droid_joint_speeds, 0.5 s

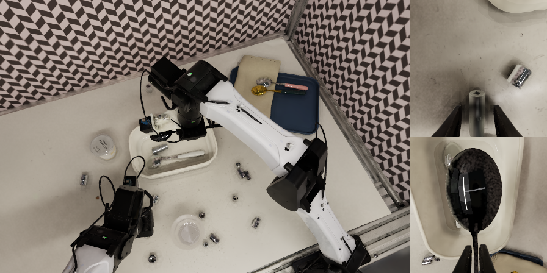R joints 29 139 144 -86 -2 -54, 433 -60 133, 12 10 -99, 99 -13 10, 7. L joints -34 94 48 -25 -6 -17, 283 136 16, 31 -9 -95, -27 -96 0, 36. Camera 142 1 766, 37 -15 -92, -35 -94 1

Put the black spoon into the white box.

[0.13, 0.16, -0.02, 0.14, 0.02, 0.07, 1.00, 0.00, 0.00, 0.00, 0.00, 0.00, 0.00, 0.60]
